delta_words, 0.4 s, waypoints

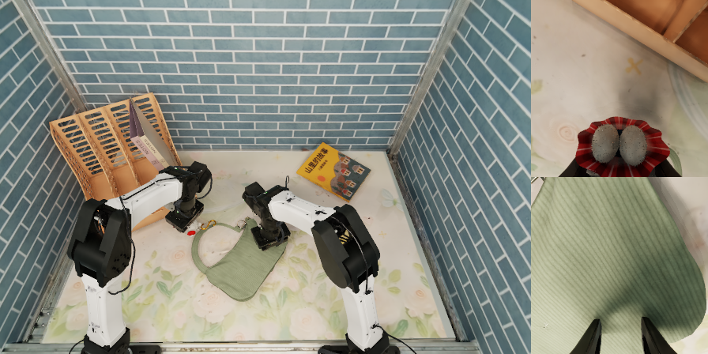R 17 855 433, -1 100 1, 91 0 42, 36. L -251 825 493, -21 97 9, 51 2 86, 48. Camera 891, 0 77 64, 100 0 0

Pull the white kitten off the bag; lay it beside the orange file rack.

R right 13 down 24 near 12 tipnear 4 tipright 3 close 1 L left 1 up 14 near 2 tipaway 1 cw 1 close 5
